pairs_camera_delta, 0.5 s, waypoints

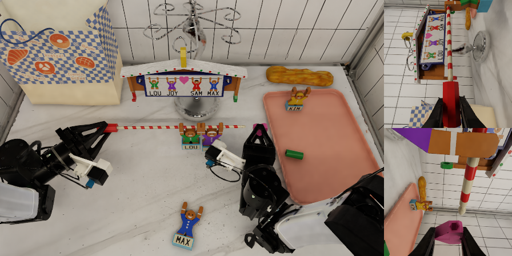R 158 13 664, 19 -82 54, -6 -56 -82, 34. L -211 4 669, 74 -56 38, 3 59 81, 20. Camera 714, 1 -56 -83

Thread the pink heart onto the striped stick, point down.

R: position x=-1 y=-3 z=-5 rotation rx=+1.0 ry=-1.3 rz=+0.9 grip=-34 | L: position x=+0 y=+0 z=+0 rotation rx=-0.1 ry=+0.1 rz=+0.0 grip=-20
